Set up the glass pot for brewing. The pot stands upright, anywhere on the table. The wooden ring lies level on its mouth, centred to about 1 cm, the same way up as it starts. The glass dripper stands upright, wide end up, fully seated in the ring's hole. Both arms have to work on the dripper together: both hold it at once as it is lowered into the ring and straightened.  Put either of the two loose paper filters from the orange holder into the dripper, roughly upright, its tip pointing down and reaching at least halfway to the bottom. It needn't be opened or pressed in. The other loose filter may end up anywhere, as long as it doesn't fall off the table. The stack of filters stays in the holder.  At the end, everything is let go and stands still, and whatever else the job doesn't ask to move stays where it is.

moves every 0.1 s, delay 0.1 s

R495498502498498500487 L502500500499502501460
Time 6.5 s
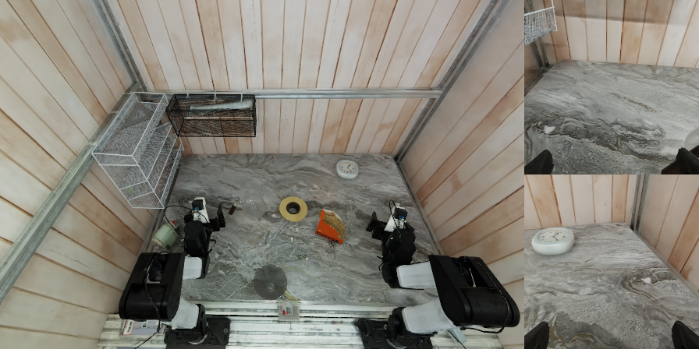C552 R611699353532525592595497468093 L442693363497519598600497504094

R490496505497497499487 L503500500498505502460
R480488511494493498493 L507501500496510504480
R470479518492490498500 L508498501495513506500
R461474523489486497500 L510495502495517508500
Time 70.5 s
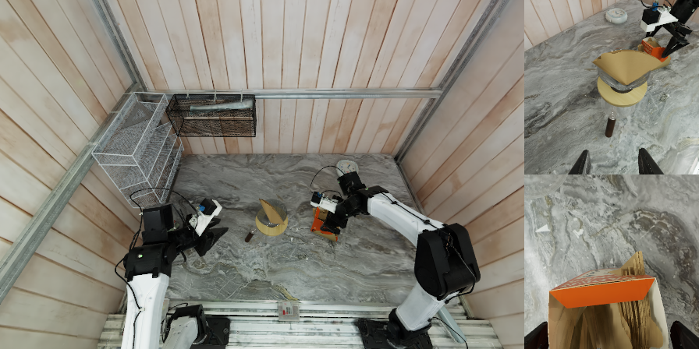C552 R553704352461591517543502590090 L467657324566551555564500423037

R500505500499501497494
R500504500499501498494
R501503500499501498494
R501500501500501499494
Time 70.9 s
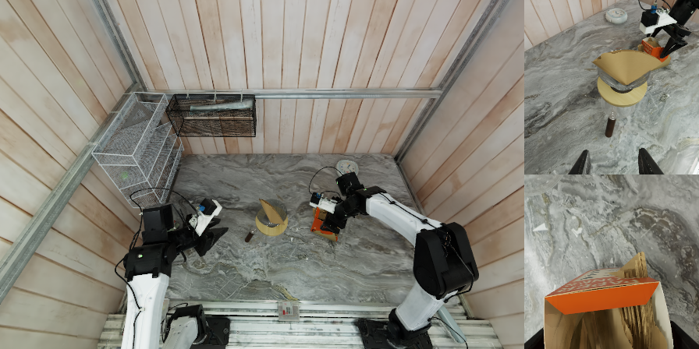C552 R553706352463591516544502590081 L467657324566551555564500423037

R500499501500500500494
R500499500500500500494
R499499500500500500494
R499499500500500500494
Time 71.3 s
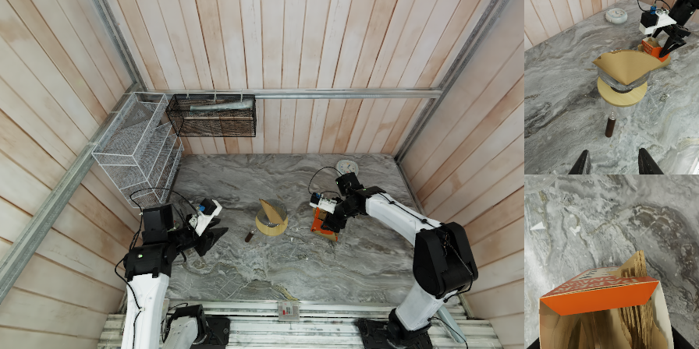C552 R553706352464592517544501590073 L467657324566551555564500423037

R499499500500500500494
R500499501500500500494
R500499501500500500494
R500499501500500500494
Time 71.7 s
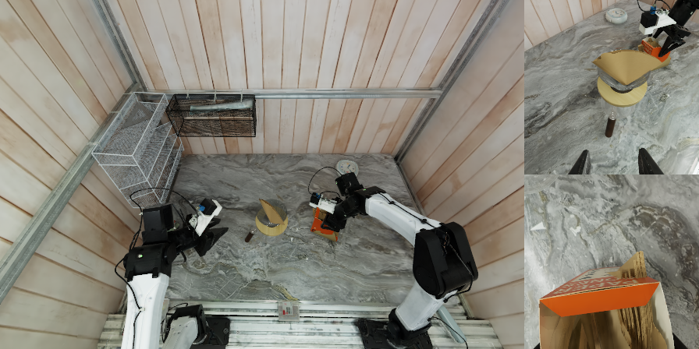C552 R553706352464592516544501590066 L467657324566551555564500423037

R500499501500500500495
R500499501500500500507
R502498499
R504498498
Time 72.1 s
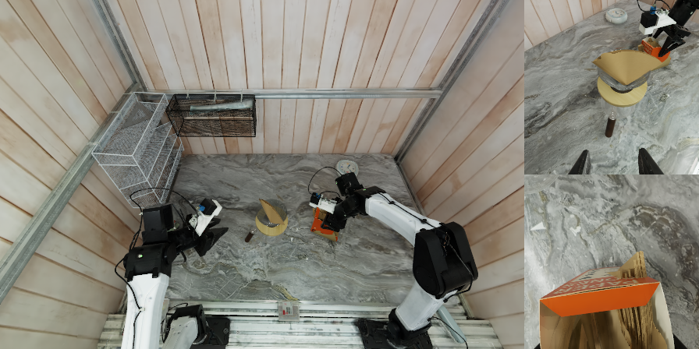C552 R553706352464592516544501590066 L467657324566551555564500423037

R507498497
R509498495
R510498494
R511498492
R514498490
R513498490
R511498490
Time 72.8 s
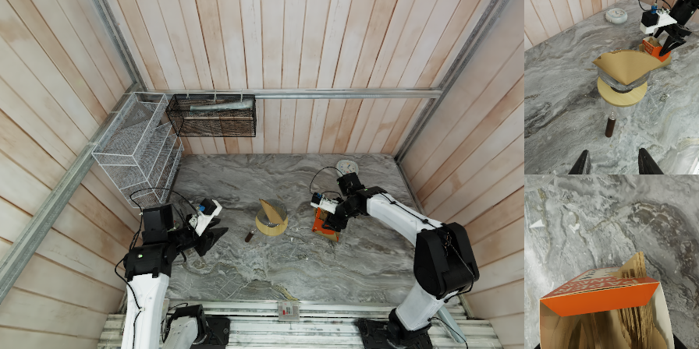C552 R554706352464592516545502589066 L467657324566551555564500423037

R507498491
R506498492
R506498492
R506498492
